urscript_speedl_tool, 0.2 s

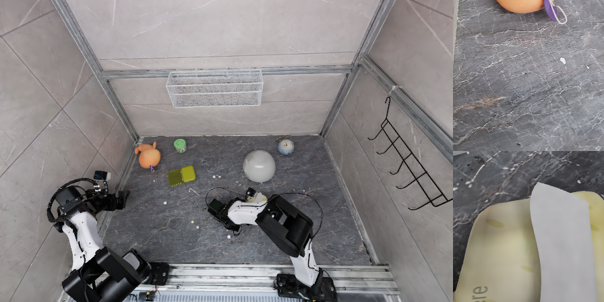R 79 843 383, 50 61 61, 79 -4 -61, 67. L -475 700 384, 6 63 78, 100 0 -7, 94. Camera 876, -3 76 65, 100 4 0

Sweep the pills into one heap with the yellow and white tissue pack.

speedl(in_tool([0.005, -0.098, -0.009, -0.03, -0.01, 0.03]), a=5) # right
rq_move(184) # right
speedl(in_tool([0.000, 0.000, 0.000, 0.00, 0.00, 0.00]), a=5) # left
rq_move(0) # left
